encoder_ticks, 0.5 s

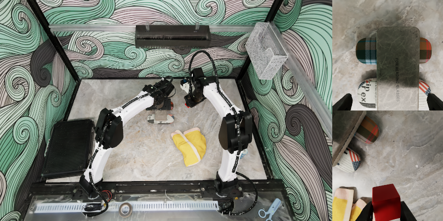R joints 15 110 98 -61 -5 -18, 416 -176 151, 28 17 -95, 56 -83 2, 33. L joints -40 131 119 -58 -16 -38, 428 -1 106, 42 1 -91, 0 -100 -1, 90. Camera -162 -30 933, 56 -1 -83, -2 -100 1
2221,3300,3166,1356,1990,1839,33,1597,3541,3400,1383,1862,1618,90

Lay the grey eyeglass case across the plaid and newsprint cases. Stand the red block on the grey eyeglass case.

2436,3562,3547,1224,2128,2032,10,1746,3122,2907,1599,1871,1789,90
